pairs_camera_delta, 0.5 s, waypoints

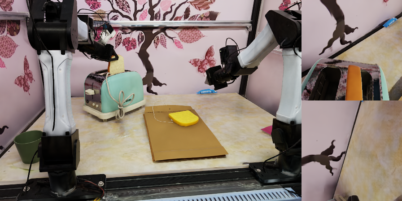R 272 -88 987, -29 15 95, 31 95 -6, 0. L -163 -194 927, 52 12 84, 82 20 -54, 13. Camera 399, 0 -94 -34

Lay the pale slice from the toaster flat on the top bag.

R: position x=+0 y=+0 z=+0 rotation rx=+0.1 ry=+0.0 rz=+0.0 | L: position x=+1 y=-51 z=-24 rotation rx=-1.7 ry=+0.0 rz=+0.1 grip=-1
